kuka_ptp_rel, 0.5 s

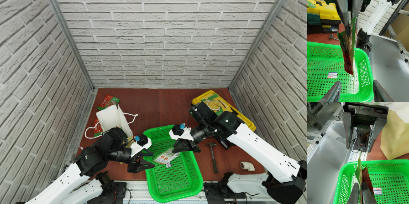R joints 44 73 79 -68 -51 -42, 104 -26 298, -33 77 -54, 94 26 -21, 4. L joints -45 38 47 -41 42 4, 71 72 270, -4 -92 -40, -95 -10 30, 48. Camera -121 59 883, 63 1 -78, 1 -100 0

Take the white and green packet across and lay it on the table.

R: PTP_REL {A1 0.01, A2 -0.14, A3 -0.01, A4 0.22, A5 -0.13, A6 0.24}
R: GRIP(0.5)
L: PTP_REL {A1 -3.91, A2 1.13, A3 -1.37, A4 4.21, A5 -3.42, A6 -2.66}
L: GRIP(39.8)
